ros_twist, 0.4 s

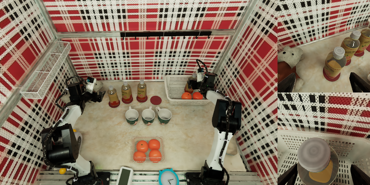R 620 -371 141, 87 8 -49, 9 -100 -1, 94. L 471 317 220, 83 -36 -42, -40 -92 -1, 94. Camera -116 34 898, 64 2 -77, 1 -100 -2

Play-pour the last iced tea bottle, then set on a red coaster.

right_twist: {linear: {x: 0.037, y: 0.005, z: -0.023}, angular: {x: 0.00, y: 0.00, z: 0.00}}
right_gripper: {position: 0.094}
left_twist: {linear: {x: 0.000, y: 0.000, z: 0.000}, angular: {x: 0.00, y: 0.00, z: 0.00}}
left_gripper: {position: 0.094}
